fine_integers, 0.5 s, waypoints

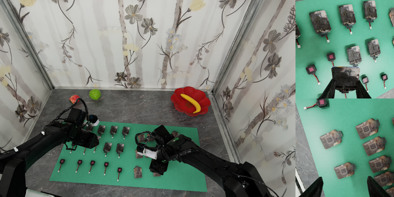R 206 -93 90, 6 32 -95, 96 -27 -3, 70. L 294 209 93, 25 -32 -91, -31 -92 23, 33. Camera -99 -41 874, 67 -1 -74, 3 -100 4
20628,-9325,8996,-23148,-17486,-3574,6973,29381,20858,9319,27965,-4023,4372,3324

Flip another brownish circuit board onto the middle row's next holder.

20071,-10670,5332,-22498,-20689,-1326,6900,29421,22202,6056,29995,-2788,1704,2220
